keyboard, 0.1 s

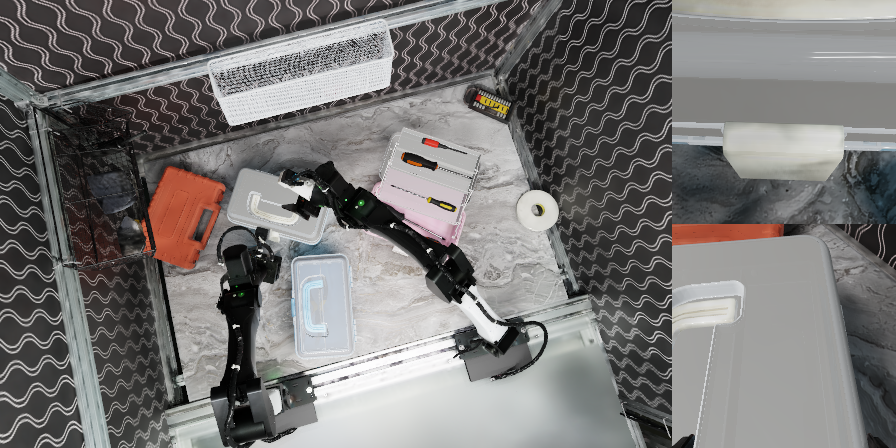R -119 1117 279, -80 56 20, 30 9 95, 77. L -190 1170 126, 15 81 57, 97 -1 -25, 61. Camera 1246, 0 98 17, 100 0 0

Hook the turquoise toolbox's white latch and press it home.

R> x6 L> f2 w2 i1
